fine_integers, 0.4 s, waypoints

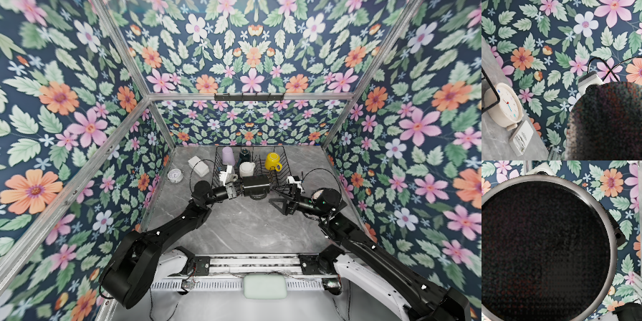R 204 -65 277, 34 94 -3, -5 -2 -100, 95. L 263 37 253, 29 -96 5, -47 -10 88, 8. Camera -48 64 801, 63 0 -77, -1 -100 0
20421,-6538,27684,-15791,3112,-2367,9454,26256,3667,25280,15472,-1545,6311,778

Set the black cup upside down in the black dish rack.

23244,-3760,28684,-15545,3115,-2918,9520,26256,3667,25280,15451,-1570,6345,0
